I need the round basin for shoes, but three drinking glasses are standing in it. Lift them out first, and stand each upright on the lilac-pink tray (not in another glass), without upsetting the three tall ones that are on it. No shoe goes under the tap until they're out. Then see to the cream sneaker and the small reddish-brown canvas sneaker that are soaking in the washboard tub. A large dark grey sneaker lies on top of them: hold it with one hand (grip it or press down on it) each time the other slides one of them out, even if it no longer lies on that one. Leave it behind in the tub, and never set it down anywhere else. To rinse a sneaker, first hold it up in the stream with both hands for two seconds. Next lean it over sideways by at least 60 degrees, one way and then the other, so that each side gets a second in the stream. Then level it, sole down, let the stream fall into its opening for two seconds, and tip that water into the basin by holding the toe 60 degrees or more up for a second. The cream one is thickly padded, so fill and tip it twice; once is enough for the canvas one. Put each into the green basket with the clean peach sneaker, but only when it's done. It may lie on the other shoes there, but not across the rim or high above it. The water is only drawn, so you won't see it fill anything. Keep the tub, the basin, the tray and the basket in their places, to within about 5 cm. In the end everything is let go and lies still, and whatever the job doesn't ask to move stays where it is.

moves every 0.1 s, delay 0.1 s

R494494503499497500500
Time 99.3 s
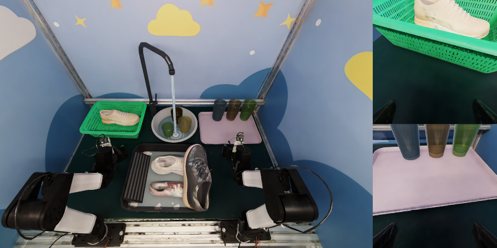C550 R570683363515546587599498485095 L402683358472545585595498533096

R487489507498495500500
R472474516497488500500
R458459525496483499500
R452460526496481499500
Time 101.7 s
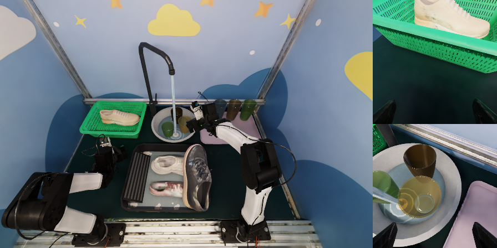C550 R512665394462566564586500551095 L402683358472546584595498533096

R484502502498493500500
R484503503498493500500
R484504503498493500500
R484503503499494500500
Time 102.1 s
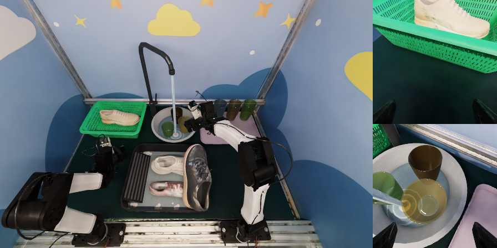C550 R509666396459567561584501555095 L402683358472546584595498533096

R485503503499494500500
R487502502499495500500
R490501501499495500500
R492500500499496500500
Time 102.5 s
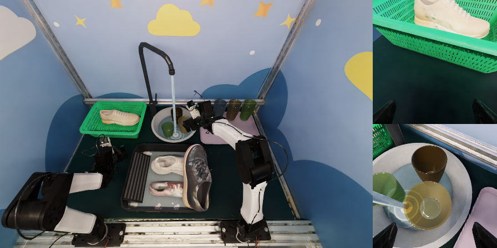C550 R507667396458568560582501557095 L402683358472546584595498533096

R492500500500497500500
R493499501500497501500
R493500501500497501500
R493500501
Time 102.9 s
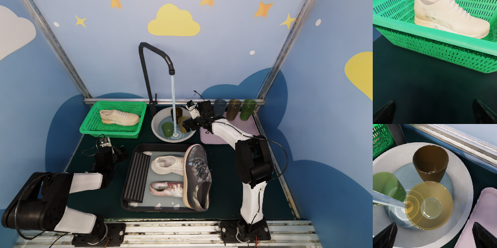C550 R507667396457568559582502558095 L402683358472546584595498533096

R495500500
R497500499
hold
hold
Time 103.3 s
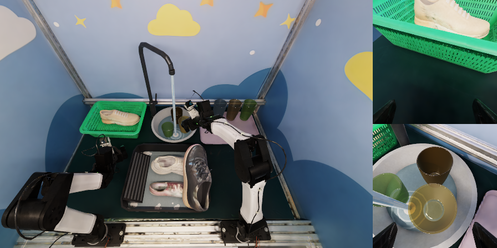C550 R505667396456568558581502559095 L402683358472546584595498533096

hold
R499504503
R497508505
R493518510
R488525514
R485528517
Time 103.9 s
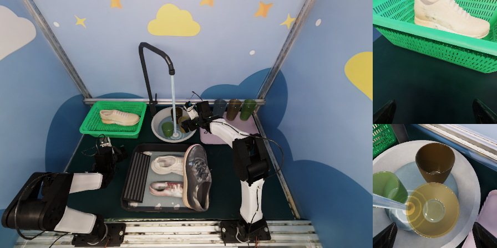C550 R504672398456570556580503560095 L402683358472546584595498533096

R484527520
R488517519504502501500
R492509518504502501500
R497499513504503501495
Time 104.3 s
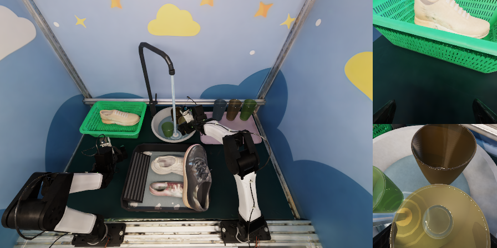C550 R499682400455571554579503561095 L402683358472546584595498533096

R499494511504503501495
R500494507504503501492
R500495506503503501492
R501496506503503501492
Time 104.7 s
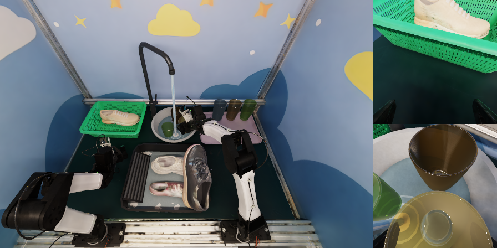C550 R498682402455570556579502561085 L402683358472546584595498533096

R501497505502503501492
R500498504502502501492
R500499502501502501492
R500499502501501500495
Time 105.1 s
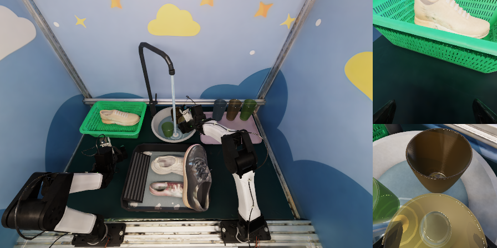C550 R499681403456569557580502560081 L402683358472546584595498533096

R500499501501500500495
R501493500501500500506
R501487499
R502472497
R503456496
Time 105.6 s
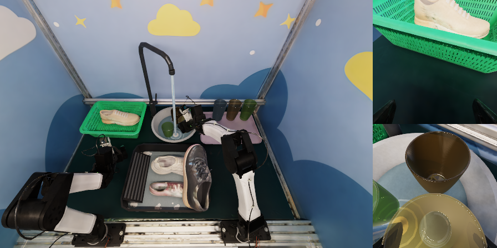C550 R499681403456569558581502559081 L402683358472546584595498533096

R504440495
R505426495
R505428494503500501500
R506439493
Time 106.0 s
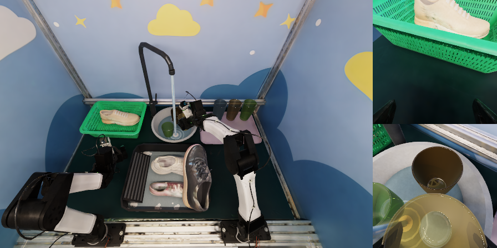C550 R499672403456569557581502559081 L402683358472546584595498533096

R506460491
R506477491
R506483492
R505481494
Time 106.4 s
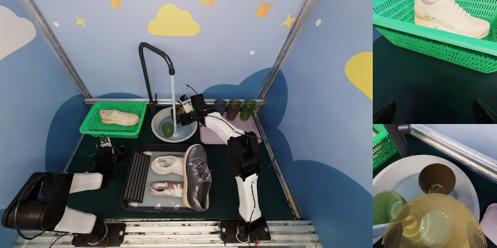C550 R499664403456569558581502559081 L402683358472546584595498533096

R505479496
R504478496
R503478497
R501479498503499501500
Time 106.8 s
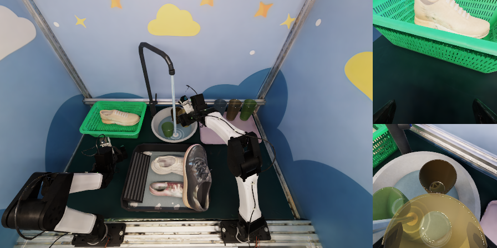C550 R499664401457570556581502559081 L402683358472546584595498533096

R500486500
R500495501
R501504500
R501507500
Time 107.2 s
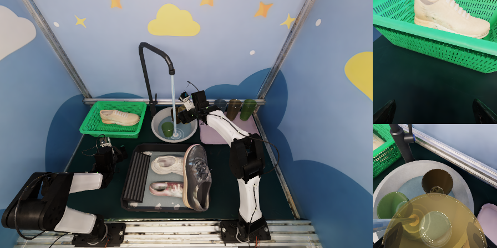C550 R499657401456568559581501559081 L402683358472546584595498533096

R501506500
R500506500
R500506501
R500506501
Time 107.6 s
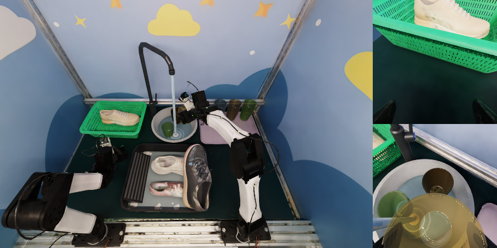C550 R500658401455568558580501560081 L402683358472546584595498533096

R500506501
R500506501
R500506500
R500505500
R509505500499503500500
R518505499499505500500
R532503498499509500500
R542497497501512500500
R546484498504513501500
R547473500506514502500
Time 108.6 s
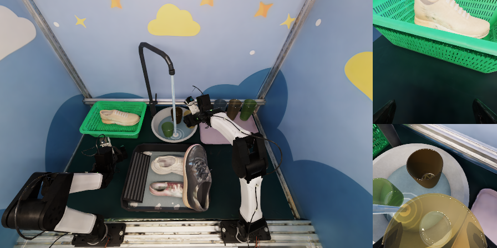C550 R509665400461573556584503554081 L402683358472546584595498533096

R546471502507514502500
R546477500506515501500
R546485498505515501500
R547489497504515500500
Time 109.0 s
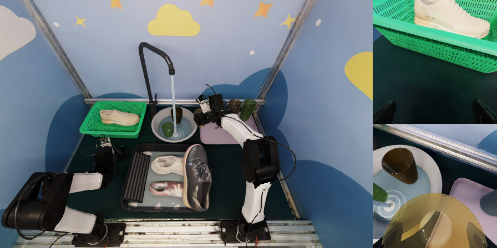C550 R526662400469571563591502541081 L402683358472546584595498533096

R547489498504515500500
R548487499505515500500
R547487499505515501500
R547488498505515500500
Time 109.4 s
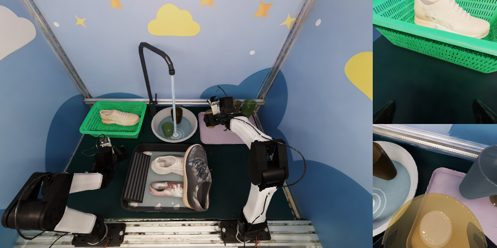C550 R542663399479571567596502529081 L402683358472546584595498533096

R532487499505511500500
R532487498505511500500
R535488498505511500500
R542489497505513500500
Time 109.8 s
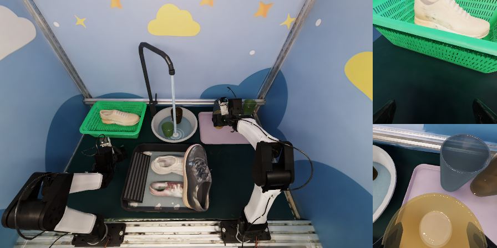C550 R552664398485571569598502519081 L402683358472546584595498533096

R535488498505511500500
R534488498505512500500
R534489498505512500500
R541490497504513499500
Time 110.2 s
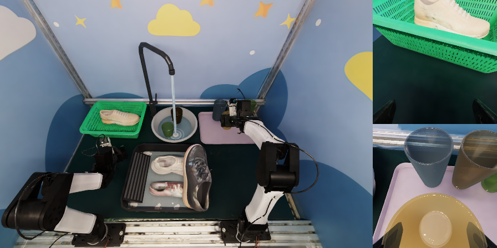C550 R563665398492571570600502509081 L402683358472546584595498533096

R533489498504511499500
R535490497504511499500
R535493497504512499500
R541496496504513499500
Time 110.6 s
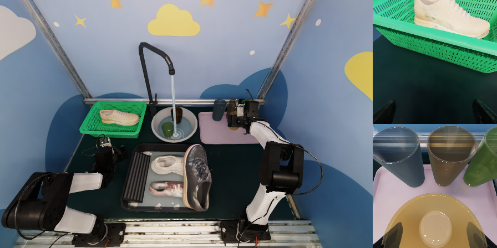C550 R576666397500571571600502499081 L402683358472546584595498533096

R533495497504511499500
R535497498503512499500
R535501498503512499500
R538504498503512500500
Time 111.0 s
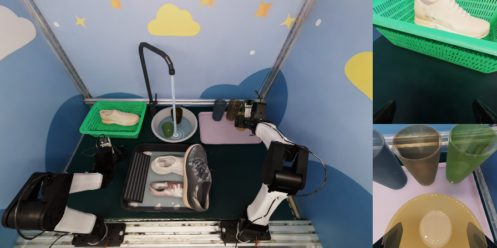C550 R586666396507570571599501489081 L402683358472546584595498533096

R542512498502513500500
R540519497501513500500
R527521498500510500500
R517523499500508500500
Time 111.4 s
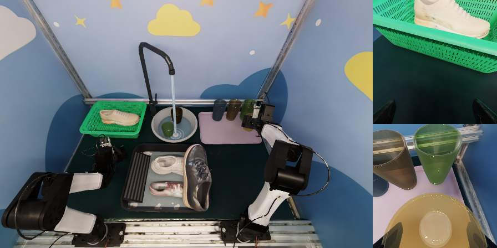C550 R598668395514568572598502479081 L402683358472546584595498533096

R512521500501506500500
R510518501501505499500
R509518500501505499500
R507516501501504499500
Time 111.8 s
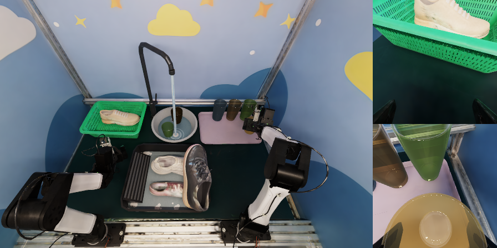C550 R601674395517569571597502476081 L402683358472546584595498533096

R505515501501503499500
R504514500501503500500
R504514500501503500500
R504513499500503500500
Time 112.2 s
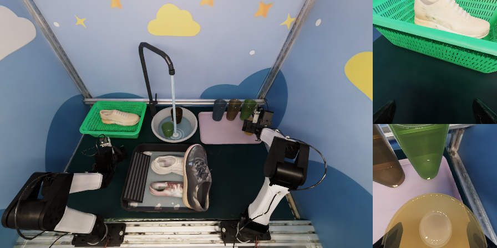C550 R602677395517568571597502475081 L402683358472546584595498533096

R504514500500503499500
R503513499500503499500
R503511499500503499500
R503508499
